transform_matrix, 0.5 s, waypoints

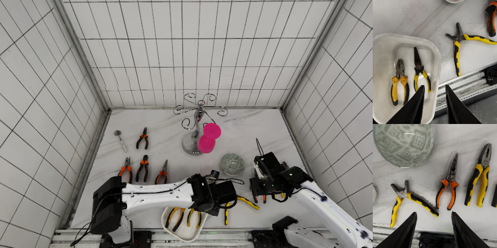R 175 -242 104, 28 5 -96, 9 -100 -2, 59. L 107 -23 119, 22 -17 -96, -39 -92 7, 36. Camera -132 57 884, 65 0 -76, -1 -100 -1
right matrix: 0.956 0.095 0.279 0.175 0.085 -0.995 0.046 -0.242 0.282 -0.020 -0.959 0.104; gripper: 0.059
left matrix: 0.896 -0.387 0.218 0.107 -0.356 -0.919 -0.166 -0.023 0.265 0.072 -0.962 0.119; gripper: 0.036

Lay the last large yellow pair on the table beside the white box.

right matrix: 0.944 0.184 0.274 0.156 0.178 -0.983 0.049 -0.216 0.278 0.003 -0.961 0.102; gripper: 0.060
left matrix: 0.861 -0.484 0.158 0.096 -0.471 -0.875 -0.111 0.046 0.192 0.021 -0.981 0.123; gripper: 0.038
